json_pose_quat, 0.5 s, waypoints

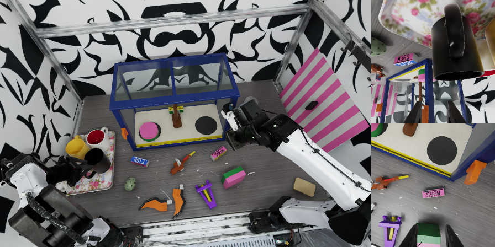R 266 -158 233, 45 21 -87, 42 -91 0, 34. L 253 400 147, 51 -45 -73, 70 71 5, 27. Camera -93 30 889, 56 -4 -83, -10 -99 -3
{"right": {"position": [0.266, -0.158, 0.233], "rotation": [0.057, -0.944, -0.205, -0.253], "gripper": 0.034}, "left": {"position": [0.253, 0.400, 0.147], "rotation": [0.345, 0.362, 0.858, -0.117], "gripper": 0.027}}

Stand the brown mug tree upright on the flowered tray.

{"right": {"rotation": [0.058, -0.943, -0.207, -0.252]}, "left": {"position": [0.275, 0.320, 0.165], "rotation": [0.244, 0.676, 0.686, 0.113], "gripper": 0.036}}
